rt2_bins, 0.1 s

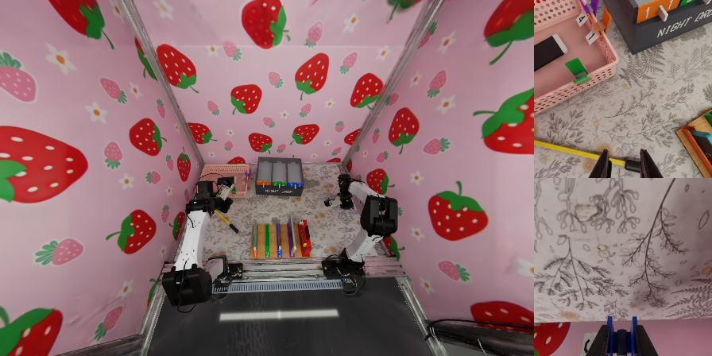R 322 -415 55, -1 -34 -94, 100 -6 1, 22. L 291 274 206, 55 -32 -77, -50 -87 0, 25. Camera -119 87 893, 63 -2 -77, -3 -100 0

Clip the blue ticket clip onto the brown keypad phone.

0 126 133 147 125 119 124 222 128 128 128 128 128 128 186
